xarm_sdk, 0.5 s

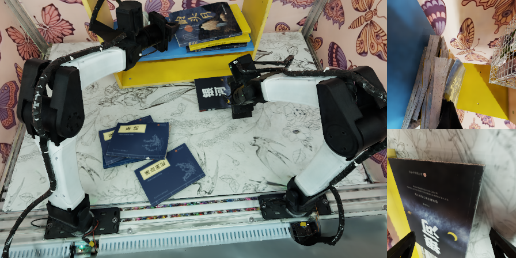R 367 -185 36, 50 5 -87, -86 -7 -50, 93. L 543 4 217, 67 -70 -23, 16 -17 97, 0. Camera -115 2 710, 49 -4 -87, -8 -100 0
right.set_servo_cartesian([367.0, -185.2, 36.0, -149.9, 0.2, -85.1])
right.set_gripper_position(840)
left.set_servo_cartesian([543.3, 4.0, 217.1, 103.5, 0.1, 44.0])
left.set_gripper_position(0)

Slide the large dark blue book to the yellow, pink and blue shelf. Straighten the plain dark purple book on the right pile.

right.set_servo_cartesian([367.2, -185.1, 36.0, -149.9, 0.2, -85.1])
right.set_gripper_position(850)
left.set_servo_cartesian([550.3, -9.0, 206.7, 105.6, 1.0, 44.8])
